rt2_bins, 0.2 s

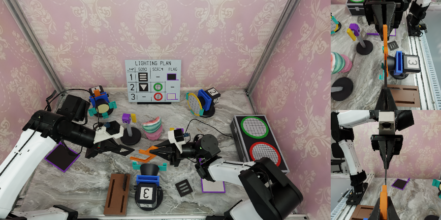R 200 -6 258, -6 99 12, 100 6 0, 8. L 196 114 279, 2 -74 -67, -100 -3 0, 2. Camera -127 -39 879, 63 -1 -77, -1 -100 1

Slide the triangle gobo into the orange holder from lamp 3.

0 128 128 128 128 128 128 255 128 128 128 128 128 128 255
